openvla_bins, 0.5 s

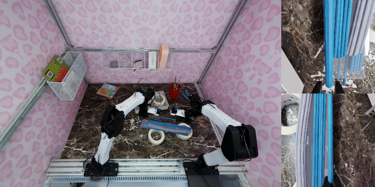R 260 188 828, -49 50 71, 17 -74 65, 4. L 33 168 865, 11 70 71, -16 72 -68, 18. Camera 871, 0 -64 -77

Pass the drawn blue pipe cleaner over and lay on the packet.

127 140 126 128 128 128 0 86 136 129 129 128 129 50
